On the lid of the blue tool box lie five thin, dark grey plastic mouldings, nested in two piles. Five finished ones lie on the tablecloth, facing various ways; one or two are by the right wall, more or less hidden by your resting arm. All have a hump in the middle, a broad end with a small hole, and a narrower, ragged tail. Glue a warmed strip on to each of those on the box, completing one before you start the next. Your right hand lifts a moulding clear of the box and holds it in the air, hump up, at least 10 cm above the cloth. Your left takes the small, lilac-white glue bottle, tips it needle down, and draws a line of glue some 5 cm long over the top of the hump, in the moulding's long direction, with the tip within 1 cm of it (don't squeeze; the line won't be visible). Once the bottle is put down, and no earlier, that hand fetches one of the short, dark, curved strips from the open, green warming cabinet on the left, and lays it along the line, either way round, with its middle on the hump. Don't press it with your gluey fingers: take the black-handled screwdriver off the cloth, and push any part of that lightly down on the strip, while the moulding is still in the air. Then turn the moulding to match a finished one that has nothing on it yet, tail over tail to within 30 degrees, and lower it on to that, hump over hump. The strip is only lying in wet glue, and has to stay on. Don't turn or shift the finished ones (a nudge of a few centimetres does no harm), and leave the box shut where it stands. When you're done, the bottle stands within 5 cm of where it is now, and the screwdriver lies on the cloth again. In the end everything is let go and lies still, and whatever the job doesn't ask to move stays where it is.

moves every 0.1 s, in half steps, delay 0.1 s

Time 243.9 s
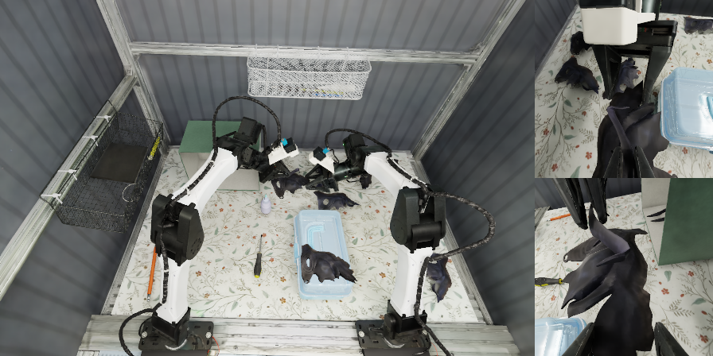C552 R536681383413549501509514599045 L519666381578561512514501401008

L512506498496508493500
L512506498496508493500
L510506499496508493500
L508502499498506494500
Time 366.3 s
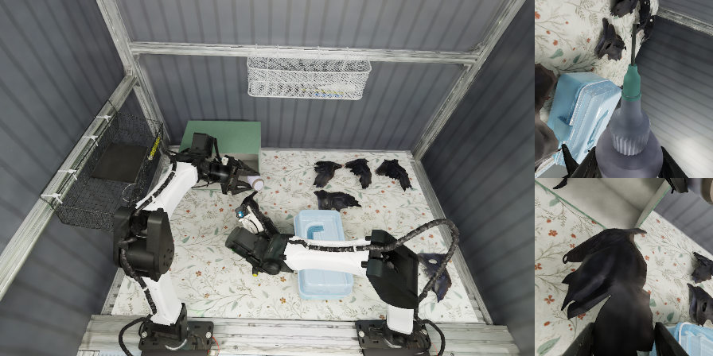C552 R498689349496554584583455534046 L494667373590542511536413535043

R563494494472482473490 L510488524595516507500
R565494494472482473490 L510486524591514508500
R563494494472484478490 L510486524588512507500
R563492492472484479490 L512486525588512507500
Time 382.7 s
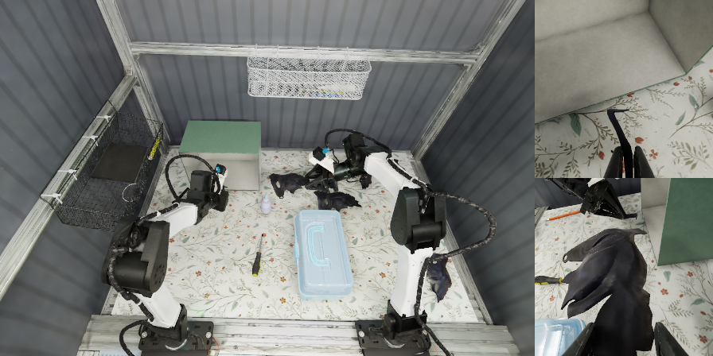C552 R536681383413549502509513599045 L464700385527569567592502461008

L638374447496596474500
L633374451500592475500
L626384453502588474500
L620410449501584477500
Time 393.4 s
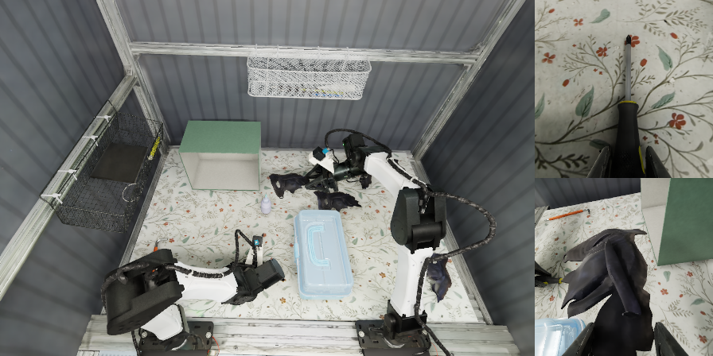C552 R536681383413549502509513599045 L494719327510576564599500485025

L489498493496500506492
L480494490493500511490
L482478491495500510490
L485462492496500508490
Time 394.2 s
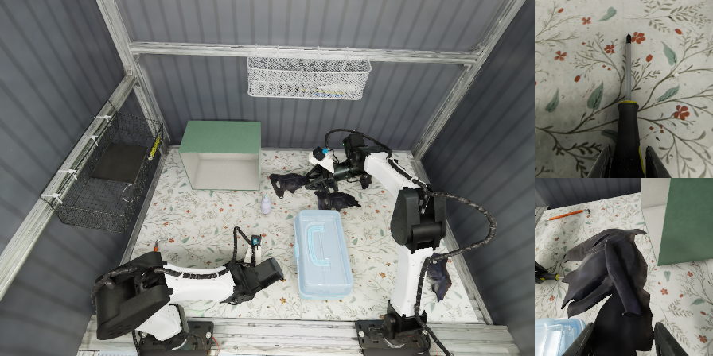C552 R536681383413549502509513599045 L492717325507578562599503484025

L511468509504498492490
L511470509504498492490
L511470509506498492490
L511470509506498494490
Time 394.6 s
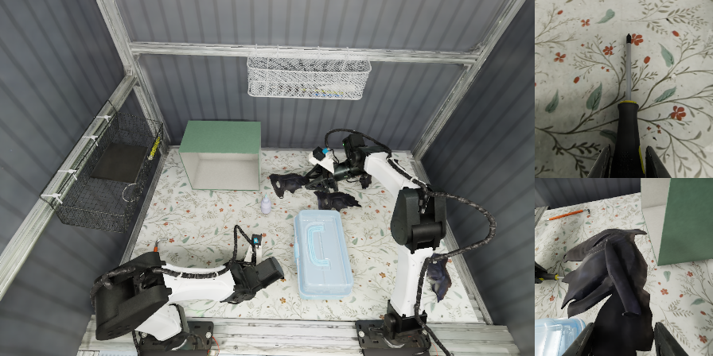C552 R536681383413549502509513599045 L492716325508578562599503484025

L511472509506498494490
L509480508505498496490
L501492504
L497498503
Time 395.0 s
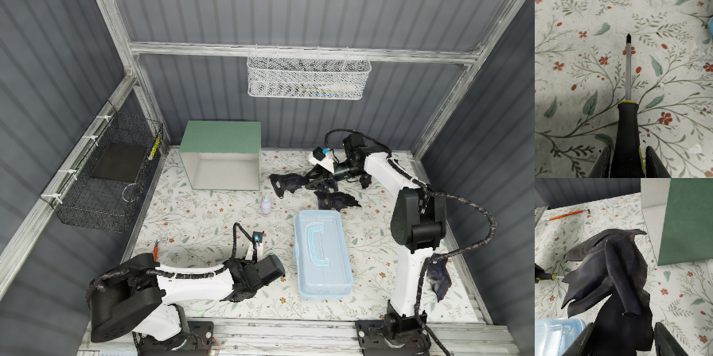C552 R536681383413549502509513599045 L494713326510577563599500485025

L497498503
hold
hold
hold
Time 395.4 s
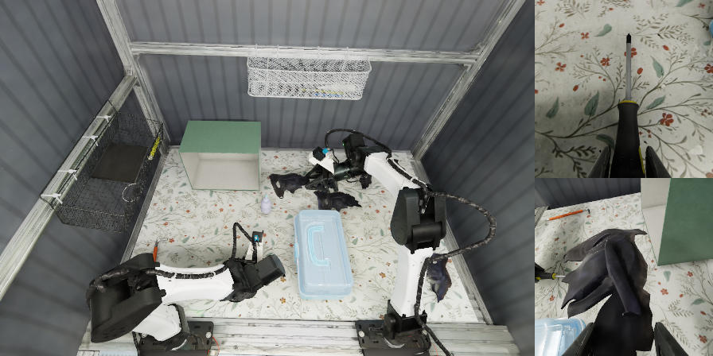C552 R536681383413549502509513599045 L494713326509577564599500485025

hold
hold
hold
L491496499497498505490
L481492500495494510490
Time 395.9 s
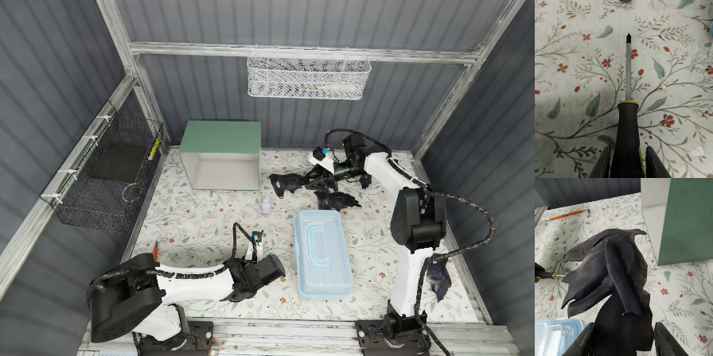C552 R536681383413549502509513599045 L494712327509576564599501486025

L475470506493488517490
L469452514492482520490
L471420528493472517490
L469404535493466517490
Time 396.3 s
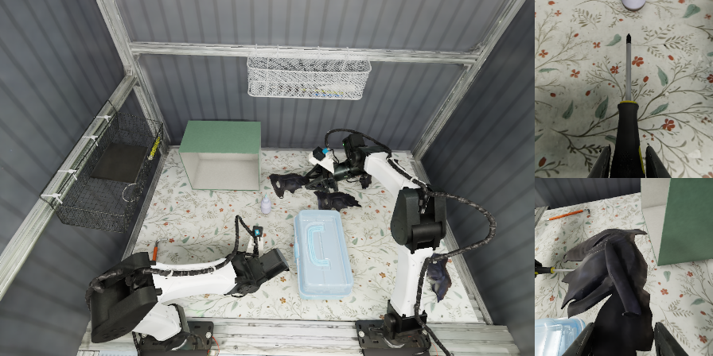C552 R536681383413549502509513599045 L493706329502578563600504491025

L482392542496464514490
L489396545495464512490
L496414539494470513490
L499424536492476513490
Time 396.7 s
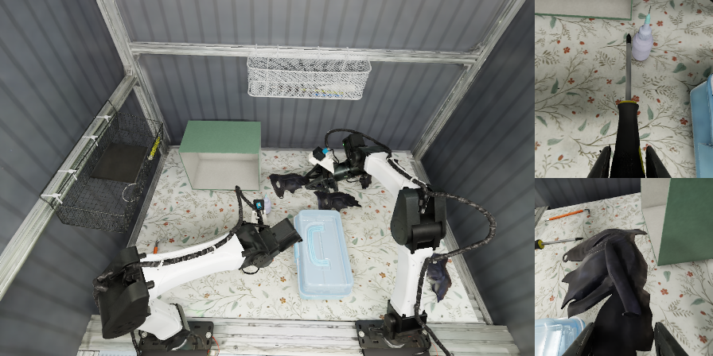C552 R536681383413549502509513599045 L497684338494576564600501508025

L516434529482490514490
L536440526475502514490
L550454524470514512490
L558470517466526511490
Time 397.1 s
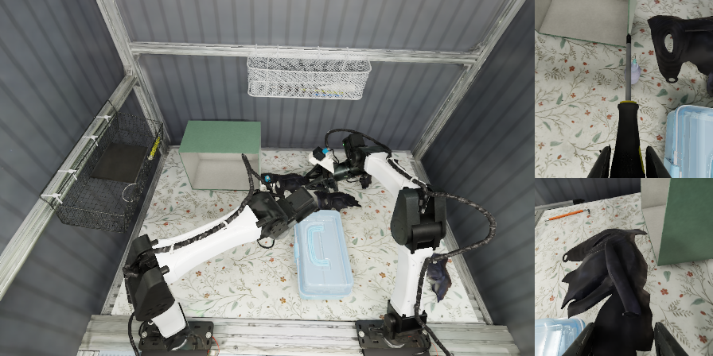C552 R536681383413549502509513599045 L504667347491577563599500515025

L552488513468530510490
L550498511470530510490
L548508518477526505490
L551512528482522502490
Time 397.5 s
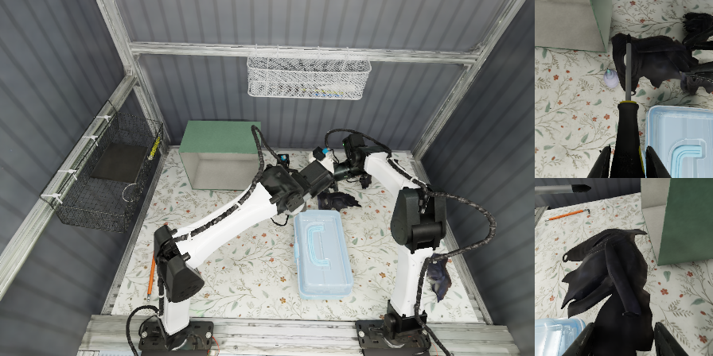C552 R536681383413549502509513599045 L514659352497582558600499506025

L544530532486516502490
L538544534489512504490
L527550525487508506490
L523544518489508506490
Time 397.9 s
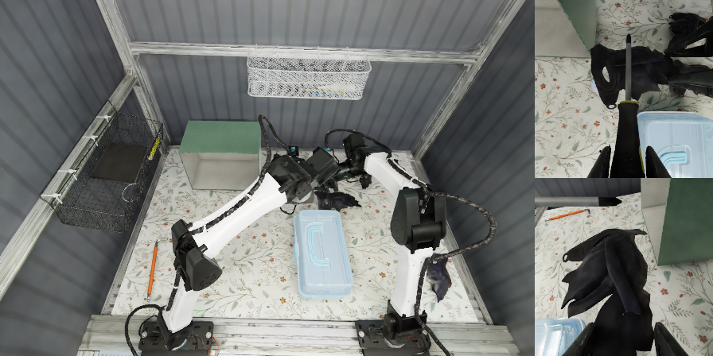C552 R536681383413549502509513599045 L519659358500583556600499501025

L518532509490506503490
L513526502490506501490
L511522501492506501490
L510524499490506501490
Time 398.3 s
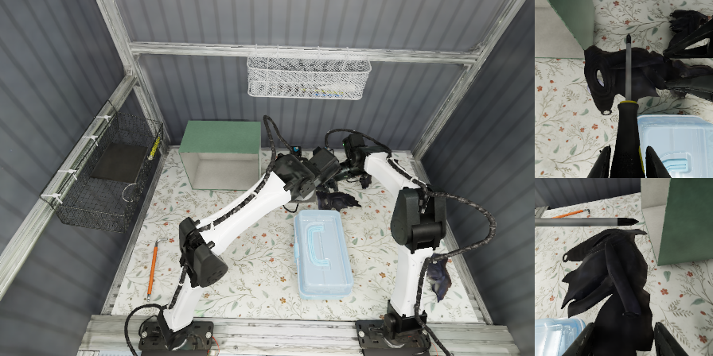C552 R536681383413549502509513599045 L521661360500583555600500501025

L510526499490506503490
L510526499490506503490
L506524500492506502490
L504516499494504502490
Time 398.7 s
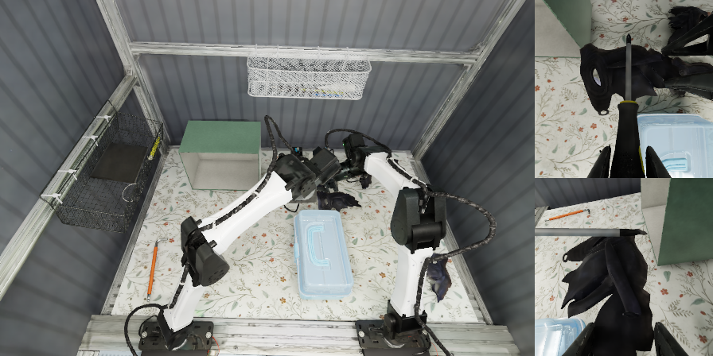C552 R536681383413549502509513599045 L522663360500584554600500499025

L501506497
L501504497
L499504498
L500504500
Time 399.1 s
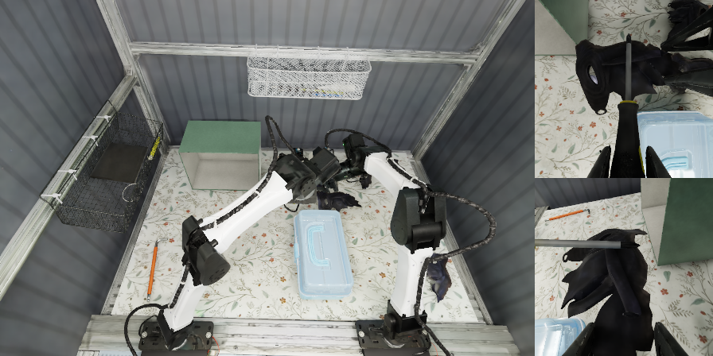C552 R536681383413549502509513599045 L522664360501585552600500498025

hold
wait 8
L503506503501500497490
L508510506503500495490
L508510506503500495490
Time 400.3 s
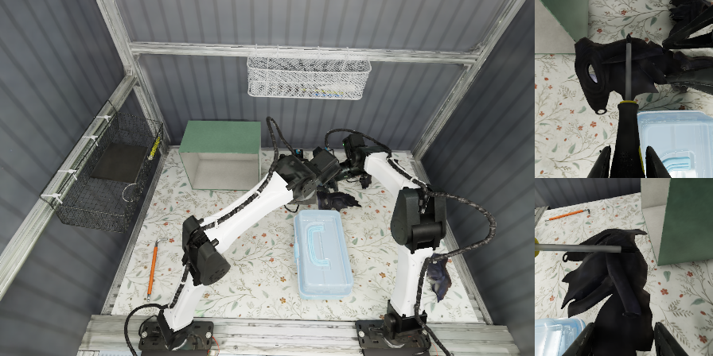C552 R536681383413549502509513599045 L522666360500586551600502498025

L506498504506500494490
L502496499503500495490
R497496499 L496496495
R496494499 L493494490
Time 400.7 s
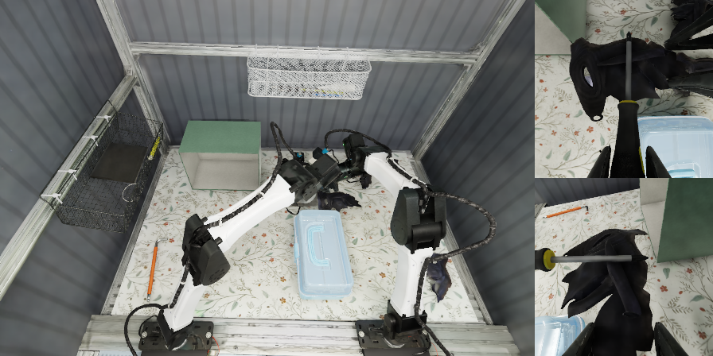C552 R536682383414550502510513599045 L523669362500585553600502498025

R496494499 L489496487497500499490
R496494499 L491492484
R496494499 L491492484
R496496499 L489492485
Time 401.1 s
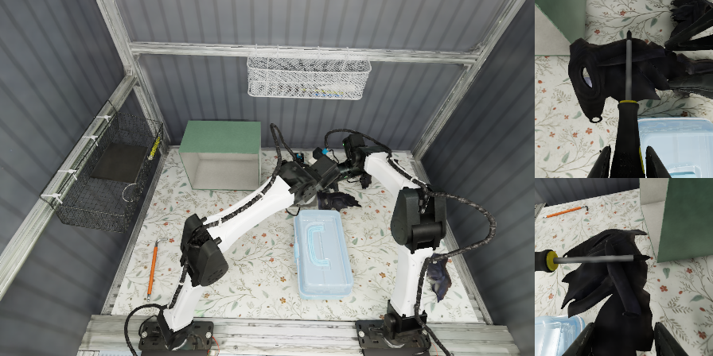C552 R536682383414550502510513599045 L523670362500584554600501498025

R496496499 L489492485
R496496499 L489492485
R496496499 L491492484
R497496499 L489492487
L489494487
L492496488
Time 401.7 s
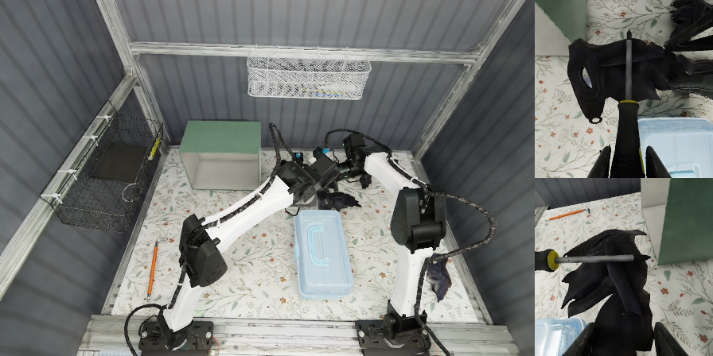C552 R536681383413548502509514599045 L523669362500584554600501498025

L494500489
R503504501 L496502493
R503504501 L499500496
R503506501
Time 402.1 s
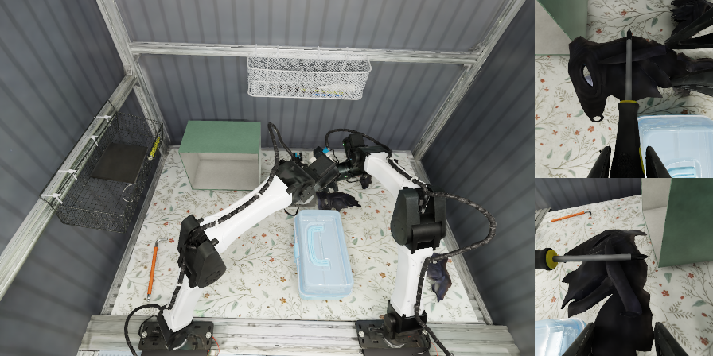C552 R535681383412548501509514599045 L522669361500585553600501498025

R503504501
R503504501
R503504501
R503504501
R503504501
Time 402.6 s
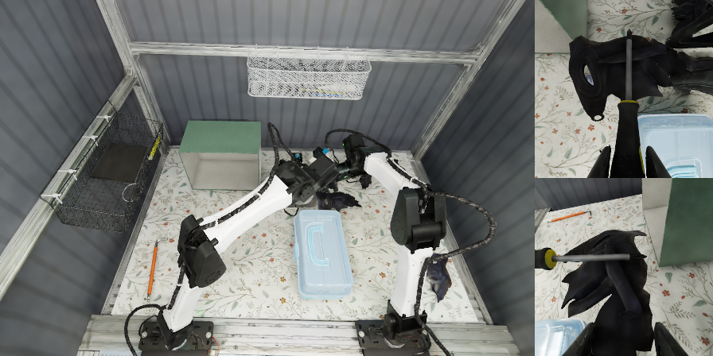C552 R535681383412548501509514599045 L522669360500585553600501498025

R501502504
hold
L503498503
L503496503
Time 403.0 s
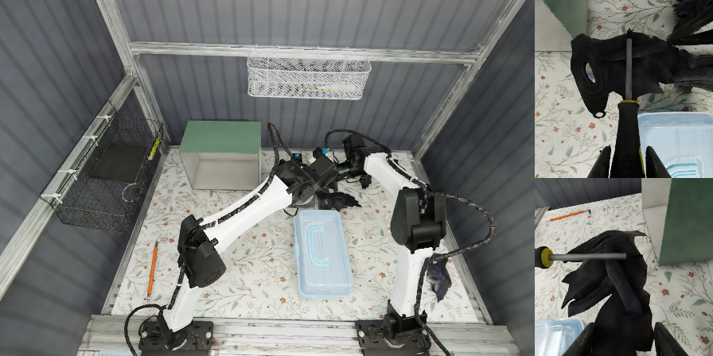C552 R536681383412548501509514599045 L522669360500586552600501498025

L504496505
L504498505
L502498506
L504498505
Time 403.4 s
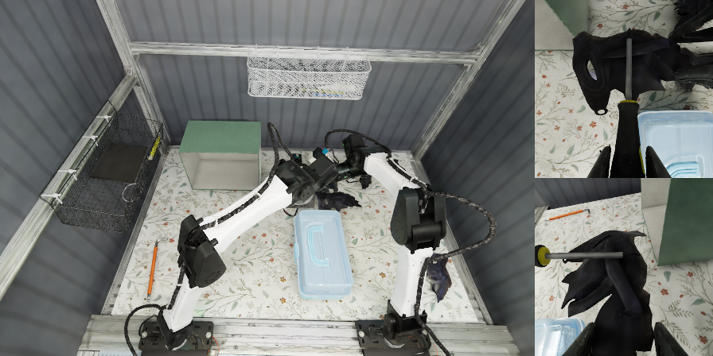C552 R536681383413548502509513599045 L521669360500586551600502498025

L504498505
L504500505
L504502505
L504502505
L504502505
L504502505
L504502505
L504502505
L504502505
L503500503
hold
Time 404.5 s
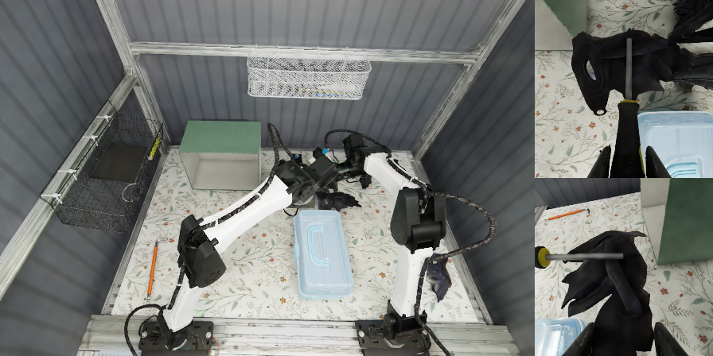C552 R536681383413549502510513599045 L522669360500586552600501498025

hold
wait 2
L498502501
hold
hold
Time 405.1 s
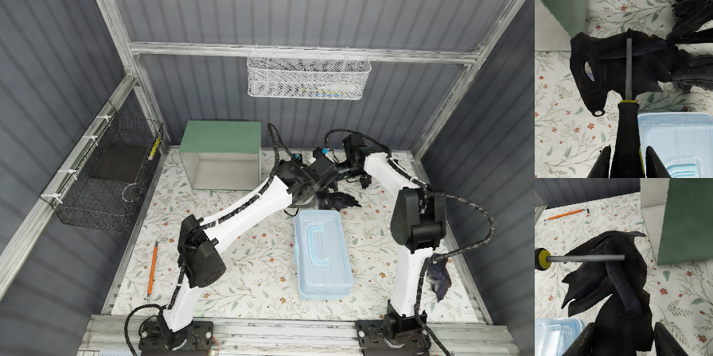C552 R536681384413549502510513599045 L522669360500585552600501498025

hold
L496500499
L496500499
L496500499
L497498497
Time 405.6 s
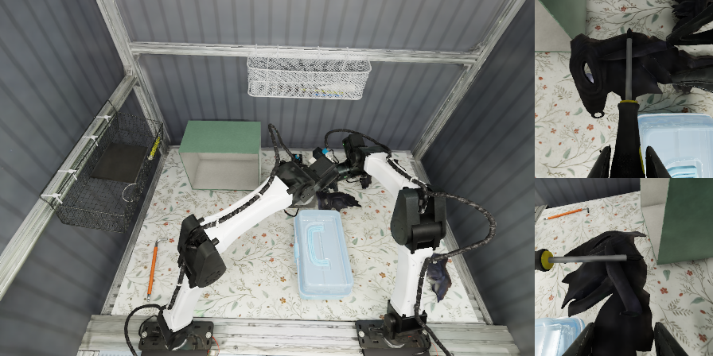C552 R536682383413549502510513599045 L522670360500585552600500498025

L497498497
L497498497
L495498497
L495498497
L495498497
L497498499
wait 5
L491490492497500503506
L483482487494500508500
L494472494497500503500
L511464507503500495500
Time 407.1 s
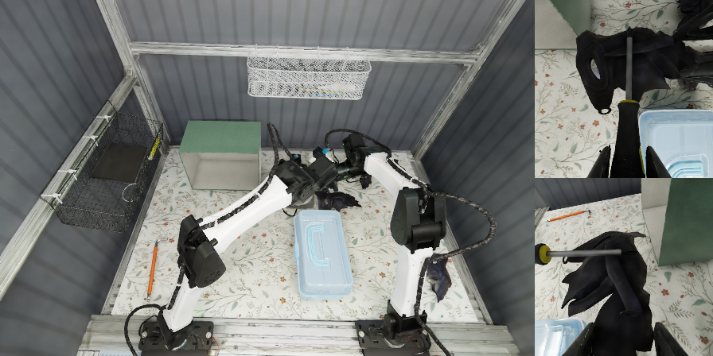C552 R535681383412548501509514599045 L520668359498586551600503498026

R503508501 L519482515504500492500
R504508501 L522504516
R504508501 L521520514
R504508501 L521520514
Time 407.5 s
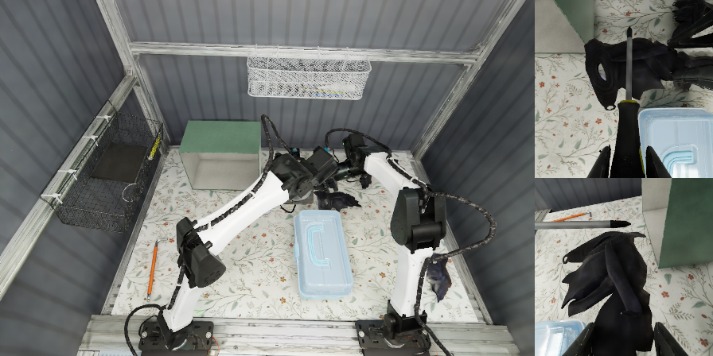C552 R535680383412547501509514599045 L519662358499586552600502499026

R503508501 L524518515
R503508501 L524514515
R503508501 L523512514
R503506501 L518506511
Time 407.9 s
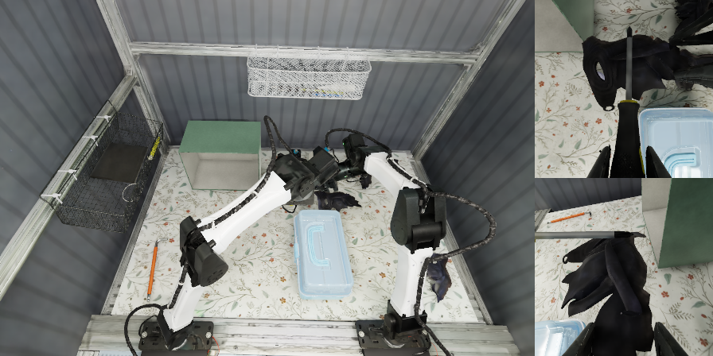C552 R535680383412547501509514599045 L520664359498586551600503498026

R502506499 L513498506503502495500
R502504499 L508494504
R501504497 L503496503
hold
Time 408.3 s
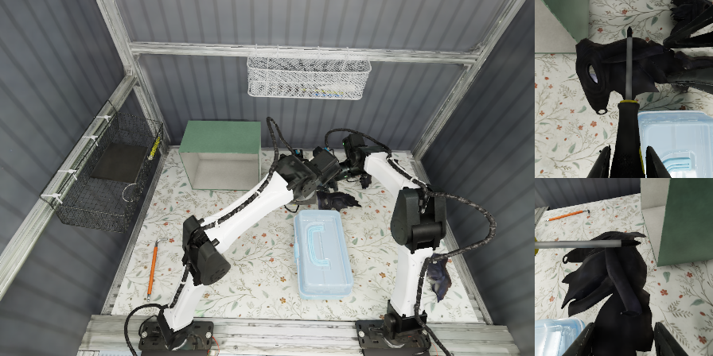C552 R536681383413548502509513599045 L522665360500586552600501498026

hold
L497498499
L497498499
L497498499
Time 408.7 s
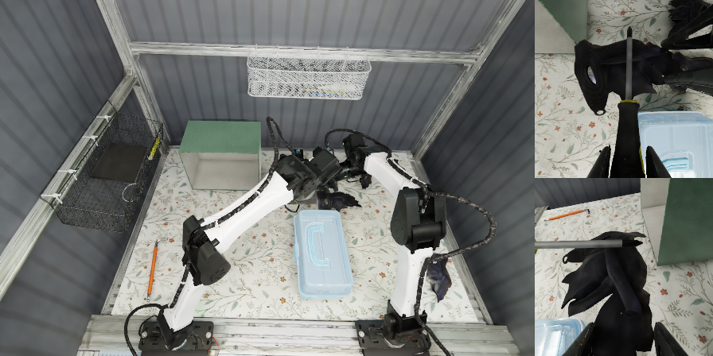C552 R536681383413549502510513599045 L522665360501586552600500498026

L497498499
L497498499
L497498499
L497498499
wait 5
L493490490501498502500
L488484481499498504500
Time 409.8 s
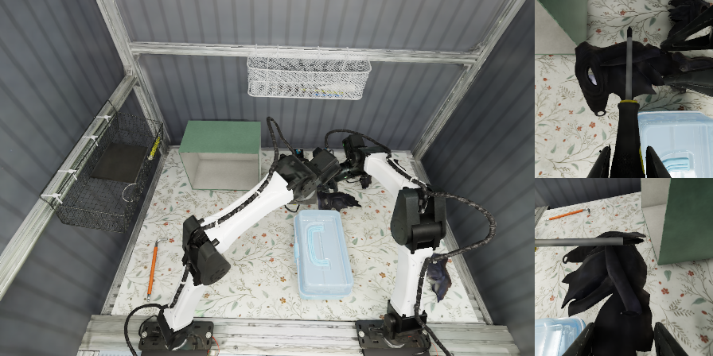C552 R536682383413549502510514599045 L522665360501586552600501498026

R506496500502502499490 L488472476503496503500
R514494498504504501490 L489462480508494499500
R532492490506508500490 L498464486517494494500
R548492485509512501490 L501466496526492489500
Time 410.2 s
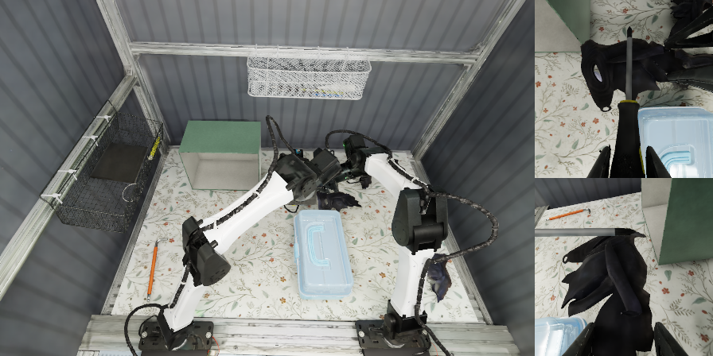C552 R537681382413549502510513599045 L522663358500586551600502498026

R569490472509520501490 L492474494530492490500
R581490463511524501490 L488482495530492490500
R594490453507530502490 L487494492527492491500
R601490448507534502490 L489502491524494490500
